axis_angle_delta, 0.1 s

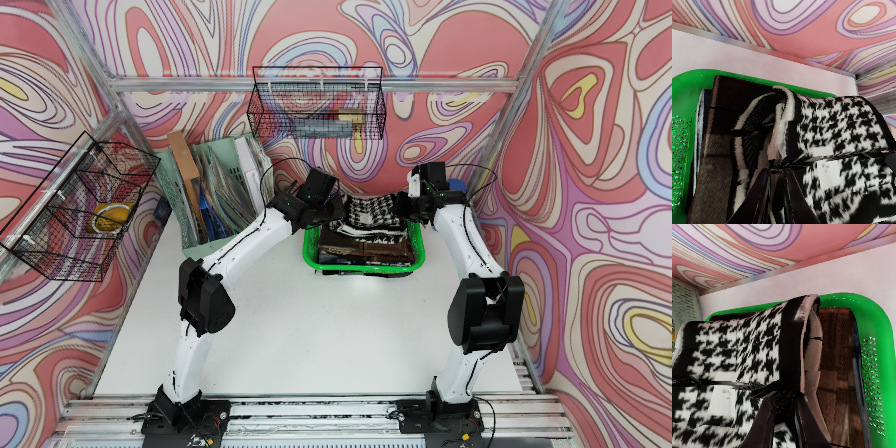R 480 -233 218, 59 31 -74, -1 -92 -40, 12. L 483 -60 218, 62 -38 -68, -5 -89 45, 9. Camera -116 -60 888, 63 0 -78, 0 -100 -1

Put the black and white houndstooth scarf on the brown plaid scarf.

right position: -0.2 -1.3 -2.5; rotation: -0.70 0.62 -0.36 4.1; gripper: 0.0
left position: 0.2 0.4 -3.0; rotation: 0.99 0.14 0.00 6.5; gripper: 0.0
